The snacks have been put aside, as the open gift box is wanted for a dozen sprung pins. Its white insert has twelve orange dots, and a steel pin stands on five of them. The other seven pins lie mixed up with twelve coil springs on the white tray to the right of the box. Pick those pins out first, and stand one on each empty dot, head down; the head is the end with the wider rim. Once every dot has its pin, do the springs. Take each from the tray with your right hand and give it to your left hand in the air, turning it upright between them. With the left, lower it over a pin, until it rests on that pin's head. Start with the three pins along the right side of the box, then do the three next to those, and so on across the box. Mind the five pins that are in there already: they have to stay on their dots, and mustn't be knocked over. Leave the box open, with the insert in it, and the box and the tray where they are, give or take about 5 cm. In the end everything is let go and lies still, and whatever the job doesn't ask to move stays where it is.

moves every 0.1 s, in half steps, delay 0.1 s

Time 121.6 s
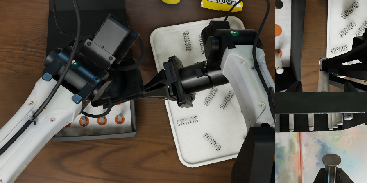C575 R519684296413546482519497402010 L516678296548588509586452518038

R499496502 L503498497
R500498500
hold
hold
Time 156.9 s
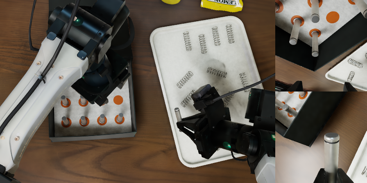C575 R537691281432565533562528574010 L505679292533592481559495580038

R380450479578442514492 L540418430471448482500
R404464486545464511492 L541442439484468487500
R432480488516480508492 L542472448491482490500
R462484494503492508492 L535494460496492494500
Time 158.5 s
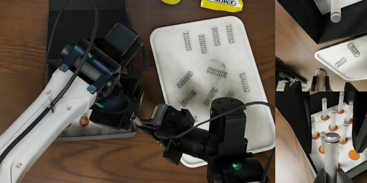C575 R519685280420549533540503592010 L515681281544587479538503592038

R499496502 L505482493
L503496497
hold
hold
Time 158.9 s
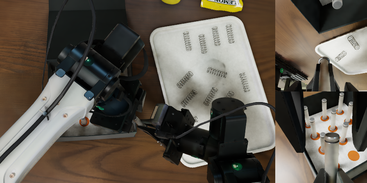C575 R519685280420549534540502592010 L516679280545587479539502592038

L501500503500500500461
L501500503500500500461
L501500503500500500486
L500500500500500500491
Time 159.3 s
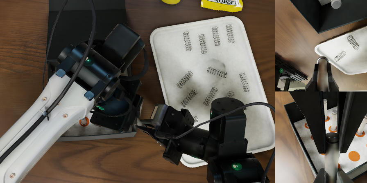C575 R519685280419549533539502592010 L516679281545587480539501592010

L500500500500500500491
L502500501498500499491
R503498503500500500521
R504498501500500500521
R526488493500502500515
R547476484
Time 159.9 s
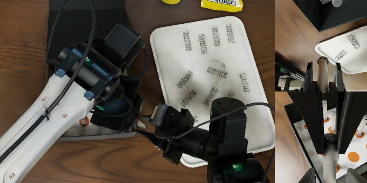C575 R520685279420550533540504592030 L516679280546587479539502592010

R587478508485508488500 L498504510511512504491
R612486537472510478500 L495504517523526507491
R629510572462518466500 L490508531541552516491
R638536586457522455500 L484514541555572524491
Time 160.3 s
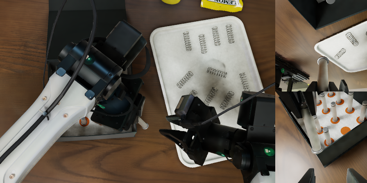C575 R536682283427563528551521584030 L516677282543588481547496588010

R644552587449532448500 L481516553565590532491
R651560585445538442500 L475516559567602537491
R655564580444548440500 L473516563565608543491
R661566576442556439500 L471516564561610547491
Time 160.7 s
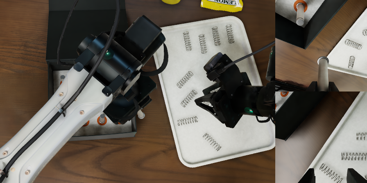C575 R558687299451585520570524567030 L516677288525596493582482554010

R664566570445562438500 L466524566547592544491
R664564569448566435500 L461528566533574541491
R644568554459560441500 L460536553517546533491
R626574541467552448500 L464540537508528524491
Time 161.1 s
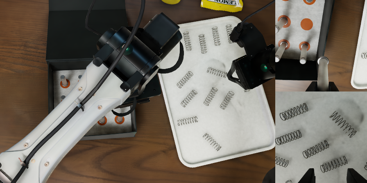C575 R580694314484598508591512539030 L514680295509600504598491515010

R586572510475536465500 L471528525504514517491
R552568493480522479500 L473516520504508512491
R529548486485512488500 L478512517505504510491
R519538484487508495500 L478510517503502508491
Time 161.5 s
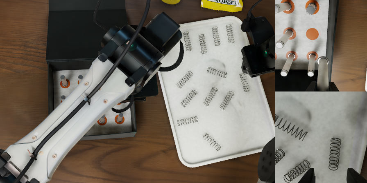C575 R589700318498600503597501525030 L513682296506600503599494509010

R514536482488504497500 L479510515503500508491
R511534483488504497500 L481510516503500508491
R510534480487502499500 L482510512503500508491
R510534480487502499500 L488510508502500507491
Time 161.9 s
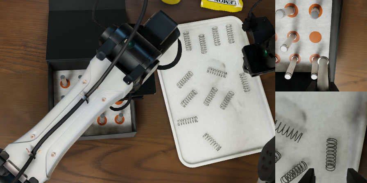C575 R589701318499600503597500524030 L511683298504600505600496509010

R507530481489502500500 L493508502
R506520485491502501500 L497508501
R504510491
hold
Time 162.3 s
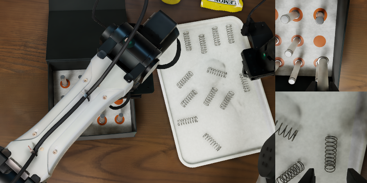C575 R590705316499600498597501523030 L510684298502600505600498509010

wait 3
L498516499497500501491
L493534502495500502491
L492558499494500504491
L494570500495500502491
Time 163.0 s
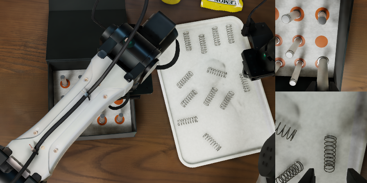C575 R591705316499600498597501523030 L509688299501600504600499509010

L496568494
L496558494
L498540495
L498528495
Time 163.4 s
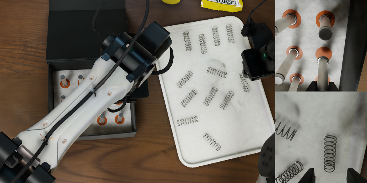C575 R591705316499600498597501523030 L509699298499600502600501509010

L500514496
L500506496
hold
hold
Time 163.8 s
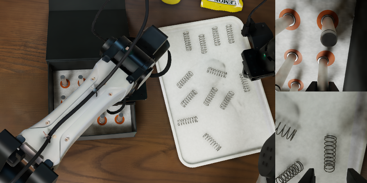C575 R591705316499600498597501523030 L509701298499600502600501509010

L501496498
L501496496
L501496498
L501496498
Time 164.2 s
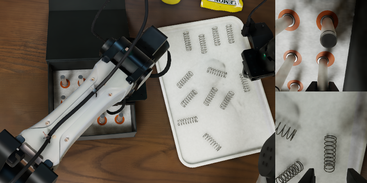C575 R591705316499600498597501523030 L508701298499600502600501509010

L501496498
L501496498
L501496498
L501496498
L501496498
L504496501
L505496504
L505498504
L507498505
L507498505
L507498505
L507498505500500500515
L507498505500500500515
L507498505503500499511
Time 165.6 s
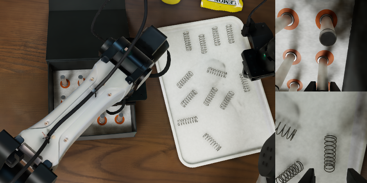C575 R591705316499600498597501523030 L509700298500600502600499509023

L503506503
L500484500
L500462500
L500432500
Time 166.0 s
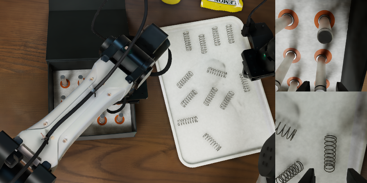C575 R591705316499600498597501523030 L509697298500600502600500509023

L497416501507500498500
L471412482525500501520
L444404463543500504520
L423396450551498507521
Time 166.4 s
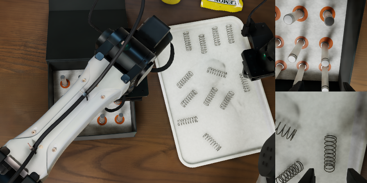C575 R591705316499600498597501523030 L505686296500600509600500509042

L425392449553498508513
L440428466541496510511
L450462478528496511505
L469488492517496511500
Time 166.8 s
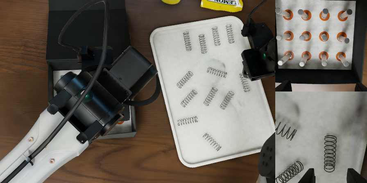C575 R591705316499600498597501523030 L496671289499595531600498508059

L481496495510496506500
L491494496509498504500
L491492496507498503500
L493490495508498501500
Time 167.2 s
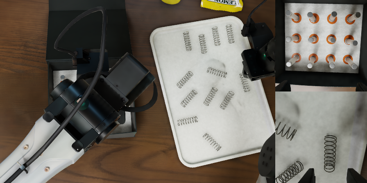C575 R591705316499600498597501523030 L495672289496594533600501508059

L493490495506498500500
L495492496
L496496499
hold
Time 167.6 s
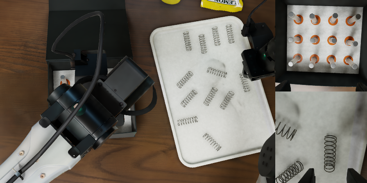C575 R591705316499600498597501523030 L494670288496594535600501509059

hold
hold
hold
R499522502
R501544503500504500500
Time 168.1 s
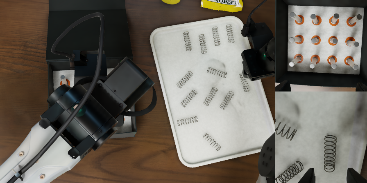C575 R590705315499600498597501523030 L494670288496593535600501509059

R502558501
R500566500
R499556497
R499542497
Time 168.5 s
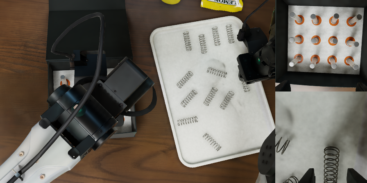C575 R591714315499600498597501523030 L494670288496593535600501509059

R499524502
R500514504
R500512504
R501510503
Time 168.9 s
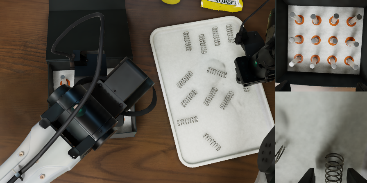C575 R590716315499600497597502522030 L494670288496593535600501509059

R501510503
R500510504
R499510502
R499506502
hold
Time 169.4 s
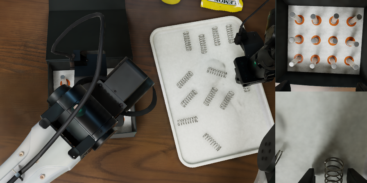C575 R591717315499600497598502521030 L494670288496593535600501509059

hold
hold
R499500502503500499471
R500500500503500499471
